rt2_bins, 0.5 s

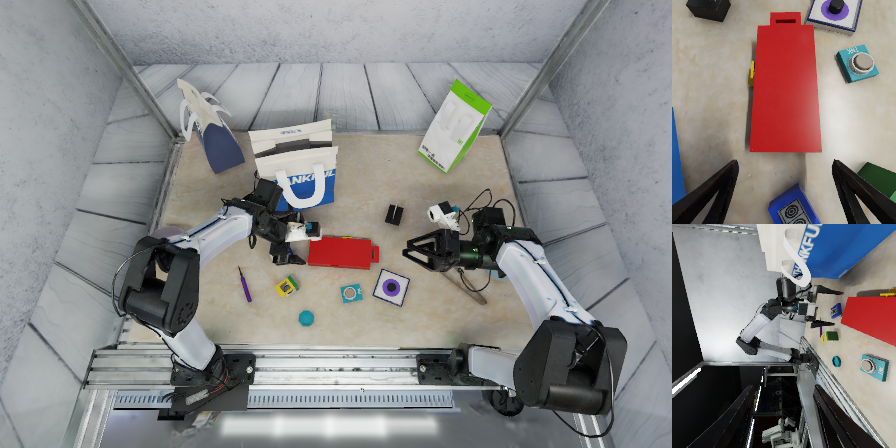R 233 -161 228, 11 99 -4, 6 -5 -100, 59. L 310 93 50, -4 -58 -82, -100 7 0, 91. Camera 0 0 850, 43 0 -90, 0 -100 0

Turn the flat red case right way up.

0 128 128 128 128 128 128 92 128 127 124 127 127 126 0
